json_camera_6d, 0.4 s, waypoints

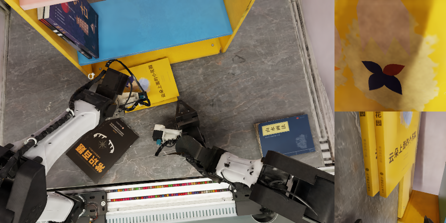R 46 -9 717, -27 -80 53, -10 -53 -84, 58. L -187 -38 761, -12 -12 99, 18 97 14, 0. Camera 756, 0 -18 -98
{"right": {"position": [0.046, -0.009, 0.717], "rotation": [-0.956, 0.285, -0.062, -0.103, -0.527, -0.843], "gripper": 0.058}, "left": {"position": [-0.187, -0.038, 0.761], "rotation": [0.976, -0.196, 0.091, 0.182, 0.973, 0.143], "gripper": 0.000}}

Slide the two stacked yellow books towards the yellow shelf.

{"right": {"position": [0.046, -0.009, 0.717], "rotation": [-0.957, 0.284, -0.063, -0.101, -0.528, -0.843], "gripper": 0.058}, "left": {"position": [-0.170, -0.043, 0.760], "rotation": [0.978, -0.199, 0.055, 0.189, 0.971, 0.148], "gripper": 0.000}}
